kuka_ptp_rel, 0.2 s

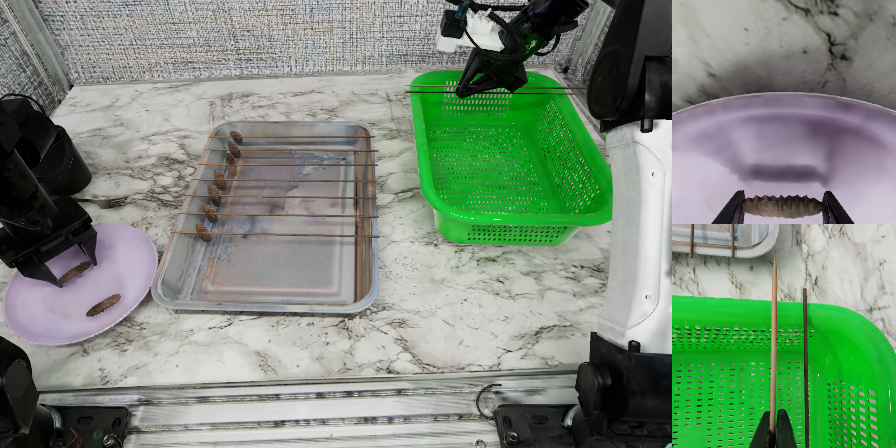R joints -4 137 131 -74 -33 -90, 503 -242 124, 17 53 -83, 99 -7 16, 1. L joints 10 86 46 -52 -1 -40, 216 342 28, -4 -1 -100, 75 -66 -3, 45. Camera -124 -39 500, 66 2 -75, 0 -100 -2

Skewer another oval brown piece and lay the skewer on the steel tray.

R: PTP_REL {A1 -0.01, A2 0.16, A3 0.23, A4 -0.11, A5 0.00, A6 -0.01}
R: GRIP(0.0)
L: PTP_REL {A1 -0.01, A2 -0.09, A3 -0.14, A4 0.01, A5 0.00, A6 -0.01}
L: GRIP(43.4)
